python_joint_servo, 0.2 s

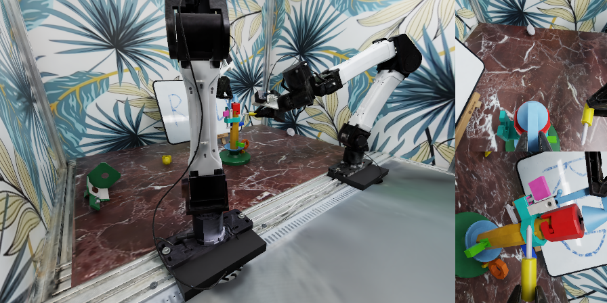R joints 63 66 38 -2 39 -45, 250 -55 207, 85 32 -41, 50 -29 82, 11. L joints -25 90 77 -28 45 33, 329 18 268, 17 -86 -48, -98 -18 -1, 8. Camera -301 462 349, 77 -53 -36, -57 -82 0
right.servo_j([1.093, 1.144, 0.661, -0.036, 0.672, -0.784])
right.gripper.move(0.011)
left.servo_j([-0.435, 1.569, 1.342, -0.495, 0.784, 0.578])
left.gripper.move(0.008)

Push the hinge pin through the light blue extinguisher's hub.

right.gripper.move(0.000)
left.servo_j([-0.437, 1.575, 1.341, -0.506, 0.770, 0.582])
left.gripper.move(0.000)
